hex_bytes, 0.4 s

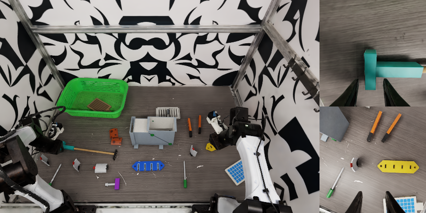R 248 709 371, -18 91 38, 90 0 43, 32. L -506 859 389, 5 98 18, 99 -3 -15, 36. Camera 884, 1 79 62, 100 -1 0

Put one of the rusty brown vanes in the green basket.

800800800800800800A5381B8036D380E7FB801337
